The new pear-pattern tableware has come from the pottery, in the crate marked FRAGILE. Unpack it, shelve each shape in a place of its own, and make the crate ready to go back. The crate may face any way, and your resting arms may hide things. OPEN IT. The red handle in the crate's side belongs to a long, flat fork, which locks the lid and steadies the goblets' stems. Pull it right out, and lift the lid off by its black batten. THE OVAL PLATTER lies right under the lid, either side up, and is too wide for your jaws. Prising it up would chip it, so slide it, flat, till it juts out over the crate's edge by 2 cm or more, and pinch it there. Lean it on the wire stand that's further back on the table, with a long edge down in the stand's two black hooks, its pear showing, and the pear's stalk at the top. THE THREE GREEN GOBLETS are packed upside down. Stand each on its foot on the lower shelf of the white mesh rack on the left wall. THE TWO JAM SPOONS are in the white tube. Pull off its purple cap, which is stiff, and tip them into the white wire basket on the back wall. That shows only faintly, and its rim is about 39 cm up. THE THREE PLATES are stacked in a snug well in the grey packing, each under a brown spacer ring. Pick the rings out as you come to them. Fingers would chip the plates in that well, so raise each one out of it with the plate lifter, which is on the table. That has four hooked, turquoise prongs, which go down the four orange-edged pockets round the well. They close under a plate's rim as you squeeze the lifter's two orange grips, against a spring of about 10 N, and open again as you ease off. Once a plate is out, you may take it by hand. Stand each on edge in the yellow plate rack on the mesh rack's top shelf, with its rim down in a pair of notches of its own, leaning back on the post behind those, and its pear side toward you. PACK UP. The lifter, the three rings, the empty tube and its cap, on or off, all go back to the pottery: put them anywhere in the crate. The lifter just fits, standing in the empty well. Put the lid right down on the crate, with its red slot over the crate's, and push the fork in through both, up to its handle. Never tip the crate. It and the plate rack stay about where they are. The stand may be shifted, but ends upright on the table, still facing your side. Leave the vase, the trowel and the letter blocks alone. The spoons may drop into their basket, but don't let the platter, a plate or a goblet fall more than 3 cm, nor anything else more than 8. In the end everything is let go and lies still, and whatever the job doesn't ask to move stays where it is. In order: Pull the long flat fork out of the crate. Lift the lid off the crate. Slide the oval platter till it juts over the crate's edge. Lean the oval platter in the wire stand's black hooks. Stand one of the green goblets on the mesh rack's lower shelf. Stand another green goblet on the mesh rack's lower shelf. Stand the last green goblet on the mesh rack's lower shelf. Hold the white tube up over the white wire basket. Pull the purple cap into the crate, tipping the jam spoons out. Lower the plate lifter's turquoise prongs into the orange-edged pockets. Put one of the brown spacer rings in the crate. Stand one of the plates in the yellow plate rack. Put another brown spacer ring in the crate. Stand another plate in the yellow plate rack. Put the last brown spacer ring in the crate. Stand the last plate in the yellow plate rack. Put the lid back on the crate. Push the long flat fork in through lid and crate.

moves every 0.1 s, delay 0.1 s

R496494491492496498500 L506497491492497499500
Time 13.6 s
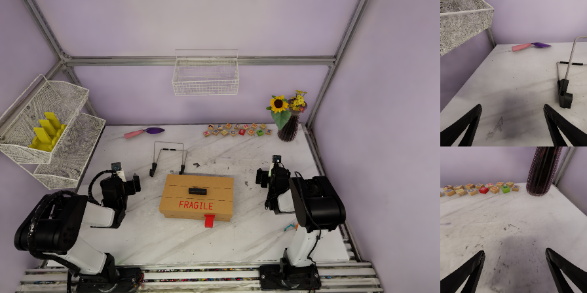C550 R556705388508545589600500491093 L395700376471539587596516524092

R492487483483493496500 L512493482484493498500
R482474479481486493500 L534483479482495497492
R474468479480480491500 L551480478483497496492
R465481472475474488500 L560491468480500496489
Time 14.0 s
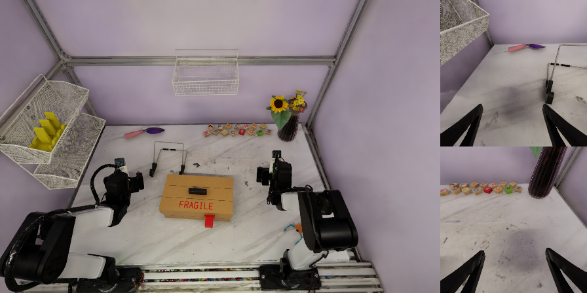C550 R554696387504551586600496498093 L404692375474544586596514522087

R458492465469470486500 L558499458478499497493
R456497461467467485495 L553496453480499497490
R456496459466466484494 L551490452483498496493
R458494457467465484495 L550490451484498496490
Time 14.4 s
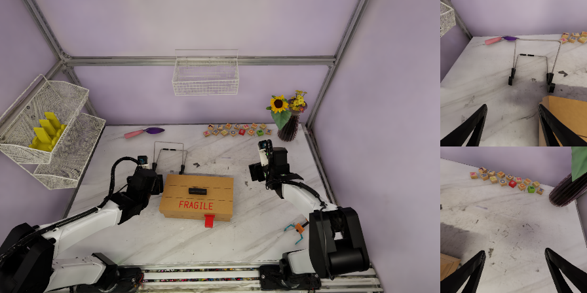C550 R541686383489568572595486527089 L430686366486559580599510510074

R458492456466465483500 L549492451484498496493
R461494454465465483500 L550497451484499498490
R463493452465465482500 L549501452484499499493
R467491450464465482495 L550503451485499500493
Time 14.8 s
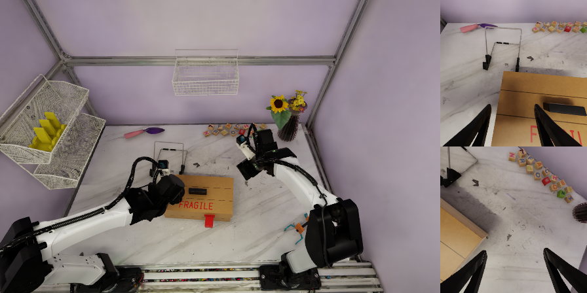C550 R526678377480585548578484561086 L454681353498569572600502500061

R469487449464465482495 L550503451486499500500
R462483465471468485495 L555504452488500499500
R456480479478470488500 L557506454489501499500
R471489483484480492500 L546513461492501500500
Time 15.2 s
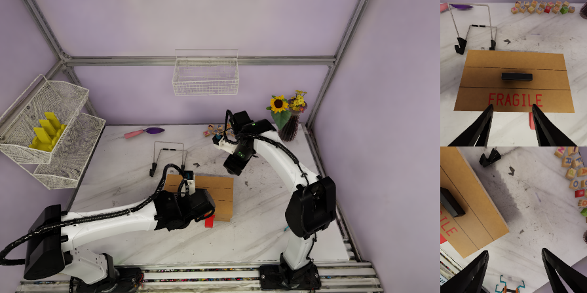C550 R510670373481596521551491586080 L477681338506577563600498494057

R491499480487488494500 L534520467494501502500
R508507475488495494500 L510524480496499504500
R508505481491497496500 L496524490497497505500
R505503488494498497500 L490517498498497504500
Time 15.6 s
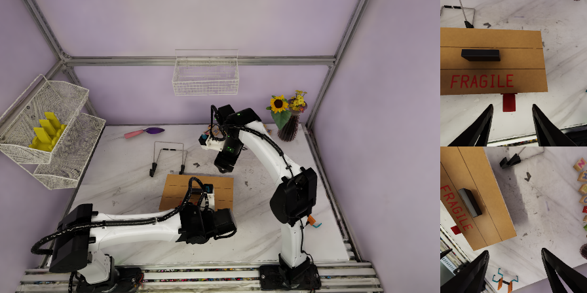C550 R503667371484598511538496592080 L490687329509580559599496490057

R504503490495499498500 L488516499499497505500
R503502492496499499500 L489513499499498505500
R501502496 L490510499499498505500
R500501498 L490508500499498505500
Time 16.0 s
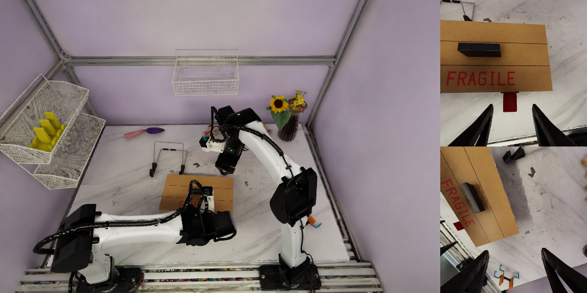C550 R504668369485599508537498593080 L489689328509581558599496491057

L490508499499498505500
L490508499499498505500
L490508500500498505500
L491507500500499505500
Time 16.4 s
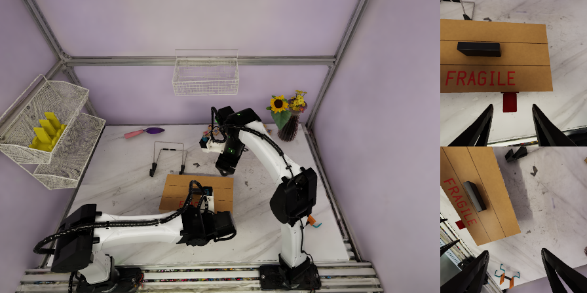C550 R504668368485599506537500593080 L489690328508581558600496491057

L492504500500499504500
L494501500500499503500
L496500501
L498499501
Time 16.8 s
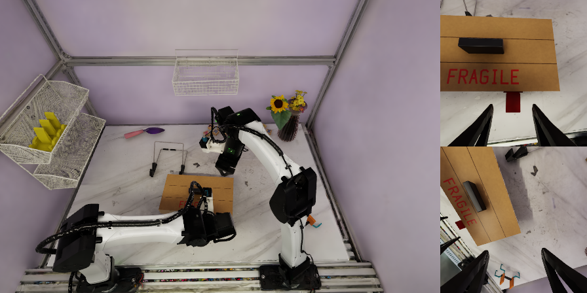C550 R504668368485599506537500593080 L488691328505582557600499492057

L499499502
L500498502
L501498502
L501498502
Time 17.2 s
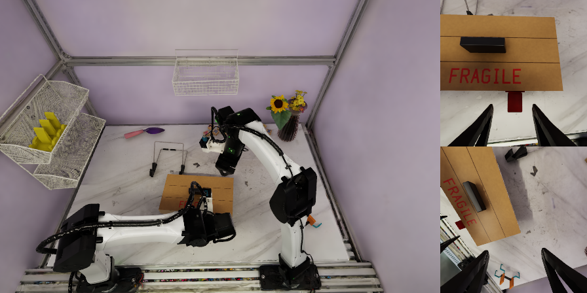C550 R504668368485599506537500593080 L487692327504582557600500492057

L501498502
L501498501
L501498501
L501498501
L501498501
L506507500501500498500
L510515500501500496500
L510522499501501497500
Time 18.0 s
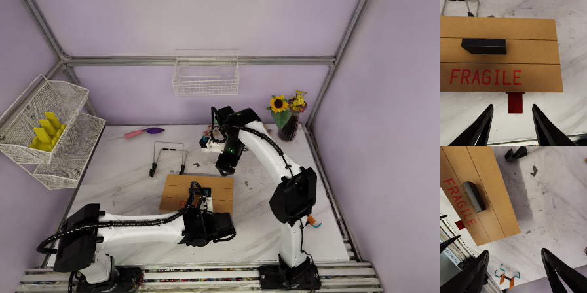C550 R504668368485599506537500593080 L487692328504581558600500493057

L506527498
L502527496500501500491
L499525496500501501491
L499517497500500500495
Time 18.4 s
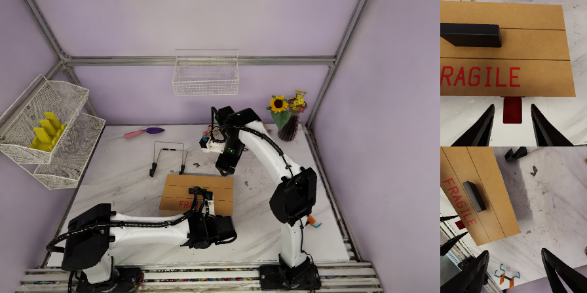C550 R504668368485599506537500593080 L488699328504581558600500493050

L500511498
L501505498
L501504497
L500505497500501500470
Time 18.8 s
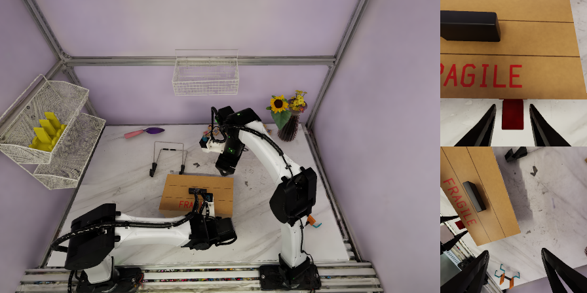C550 R504668368485599506537500593080 L488701328504581558600500493048

L499505497500501500470
L499504497500501500484
L499504497499501500490
L499504497498501500490
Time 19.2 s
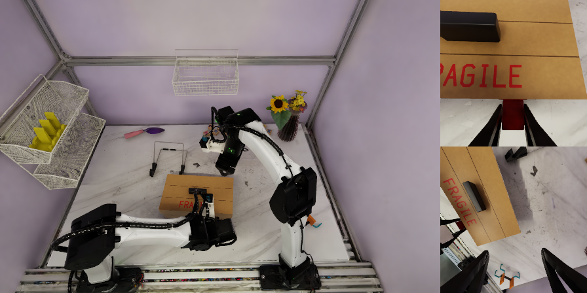C550 R504668368485599506537500593080 L488702329504580560600500493029

L499504497498500500490
L499504497
L499503497
L496502486497499500490
L492501475498498500490
L490501467498497501490
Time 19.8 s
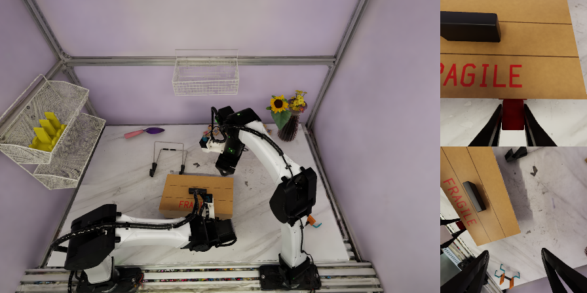C550 R504668368485599506537500593080 L488702328504580560600499494029

L490500460497498501490
L488499454496498502490
L487499449495497502490
L489499442494498501490
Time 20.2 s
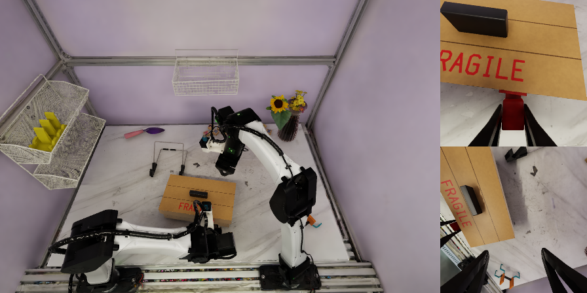C550 R504668368485599506537500593080 L487702321503577563600499496029

L491498440493498500490
L491498441493497500490
L492498443494496500490
L501498442494504502490
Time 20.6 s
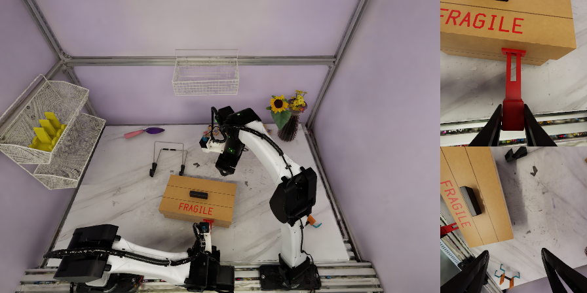C550 R504668368485599506537500593080 L486702303505579562600499494029

L511500441495513504490
L531506459494521505490
L552509474493528504490
L566509488490530502490
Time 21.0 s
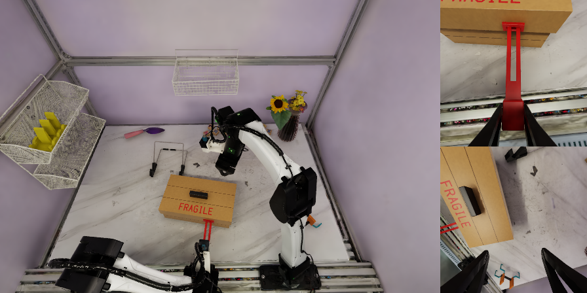C550 R504668368485599506537500593080 L485703293502578562599506490029

L577509499488533499490
L587506513489533493490
L597501526493532487490
L605497541498531481490
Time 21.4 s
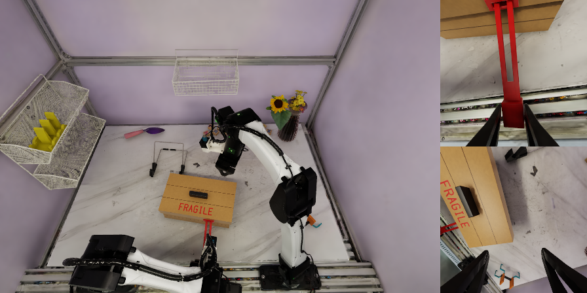C550 R504668368485599506537500593080 L485708293492587549597518483032

L612496556504529476490
L618497573510526471490
L623499591515523467490
L623505595519521466490
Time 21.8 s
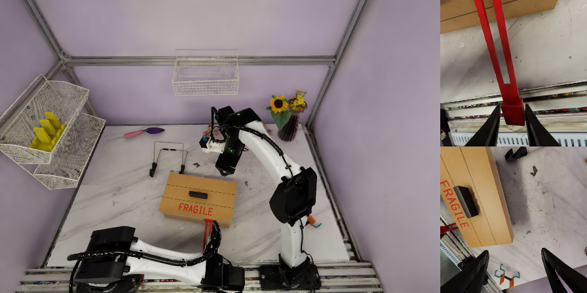C550 R504668368485599506537500593080 L485709294488593535594522475034

L623510598520519465490
L619518598521518466490
L614523595521517467490
L613520591521516467490
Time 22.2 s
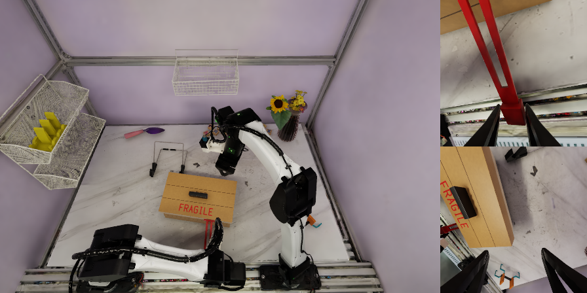C550 R504668368485599506537500593080 L486712295488594533593522471035

L611515585521516467490
L609512583521515466515
L609511582522515466515
L607510580521511465511
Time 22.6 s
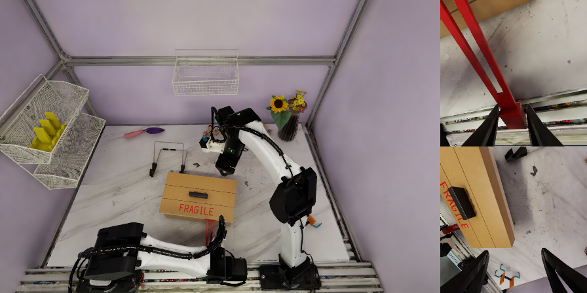C550 R504668368485599506537500593080 L489715299490594533590522464044

L596502569519506466500
L500500500500500500500
L500500500500500500500
L503501505
